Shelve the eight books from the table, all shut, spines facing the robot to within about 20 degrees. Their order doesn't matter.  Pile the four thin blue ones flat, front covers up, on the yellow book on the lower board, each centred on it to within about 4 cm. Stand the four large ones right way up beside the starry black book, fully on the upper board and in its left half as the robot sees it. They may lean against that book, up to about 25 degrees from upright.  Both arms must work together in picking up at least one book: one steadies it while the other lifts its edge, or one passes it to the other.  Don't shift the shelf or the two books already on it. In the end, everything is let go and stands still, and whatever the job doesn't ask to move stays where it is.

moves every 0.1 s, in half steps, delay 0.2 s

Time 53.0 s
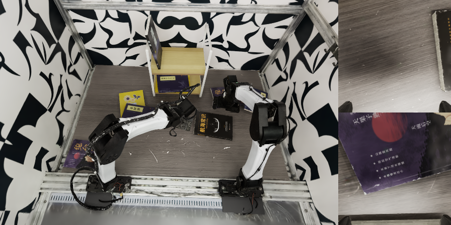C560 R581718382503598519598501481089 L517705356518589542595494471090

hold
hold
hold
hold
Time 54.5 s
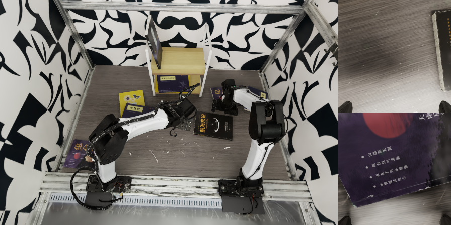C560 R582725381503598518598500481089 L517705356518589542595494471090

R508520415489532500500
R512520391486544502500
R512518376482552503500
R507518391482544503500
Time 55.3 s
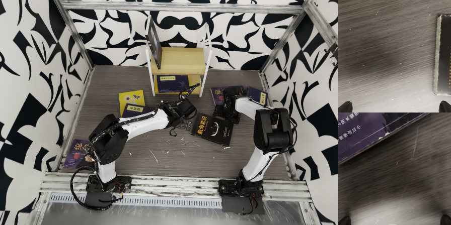C560 R583725371508597521593500463089 L517705356518589542595494471090

hold
R500506468491508504500
R500512437483518505500
R500516420477522507500
R498516395479536506500
R495514377481546506500
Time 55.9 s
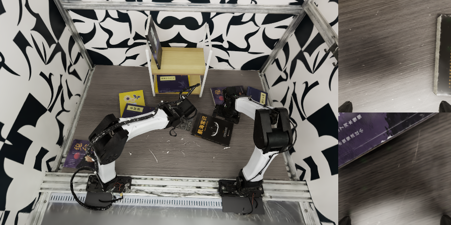C560 R583725370508597521592501461089 L517705356518589542595494471090

R495514387481542506500
R489512388483546505500
R486510387484550504500
R488510397484542504500
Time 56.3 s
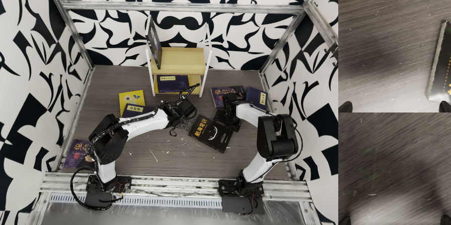C560 R583725360511598518585501448089 L517705356518589542595494471090

R483508395484544504500
R479506396486546503500
R472506395488540503500
R473506401488532503500
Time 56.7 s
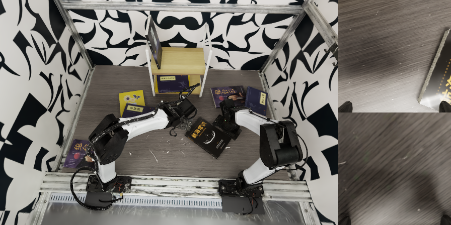C560 R580725349513598515575501433089 L517705356518589542595494471090

R484504429488524503500
R495504450490518502500
R504504462489510500500
R508504462487504499500
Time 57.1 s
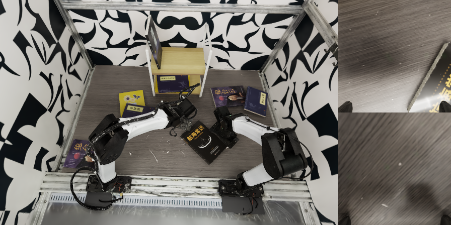C560 R576725340514598513567501425089 L517705356518589542595494471090

R514488471488496498500
R518470482490490496500
R522444506495488498500
R520418537504488500500
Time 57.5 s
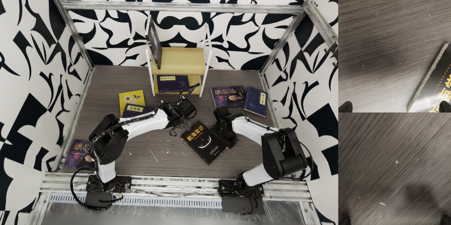C560 R576725339514598512566499425089 L517705356518589542595494471090

R515430537508492503500
R509454516505494502500
R505482491
R504488488
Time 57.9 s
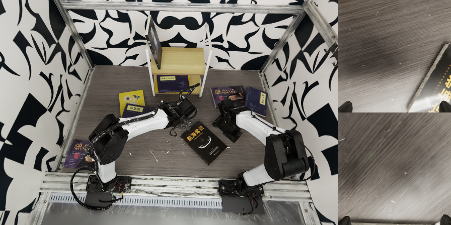C560 R578716345514598515570501429089 L517705356518589542595494471090

R503488492
R502488495
R503488497
R502490499
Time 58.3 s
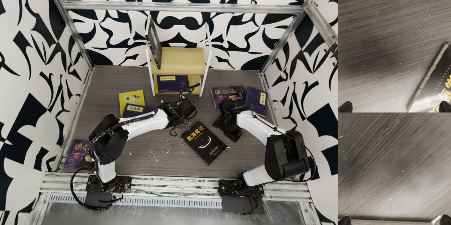C560 R578716344514598513571499430089 L517705356518589542595494471090

R503494501
hold
hold
R500498504
